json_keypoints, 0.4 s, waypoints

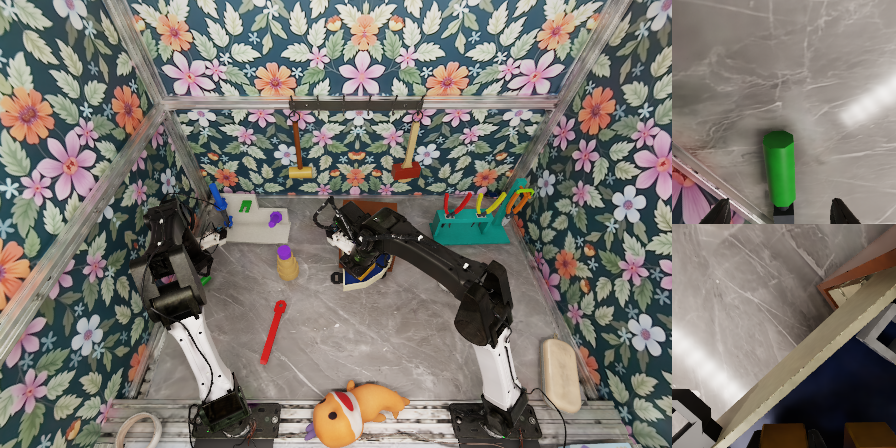R 341 23 140, 17 19 -97, 73 -68 0, 20. L 384 480 73, 0 1 -100, -63 -78 0, 52. Camera -119 66 889, 64 1 -77, 0 -100 -1
{"right": {"points": [320.4, 0.2, 255.9, 326.4, 36.7, 140.0, 356.0, 9.2, 139.9]}, "left": {"points": [384.8, 479.2, 192.9, 361.9, 452.0, 72.8, 407.0, 507.7, 73.0]}}

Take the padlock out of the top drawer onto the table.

{"right": {"points": [296.6, -22.3, 299.6, 313.3, 5.6, 183.7, 326.6, -9.3, 183.7]}, "left": {"points": [384.9, 479.2, 192.9, 362.1, 452.2, 72.9, 406.7, 507.4, 73.0]}}
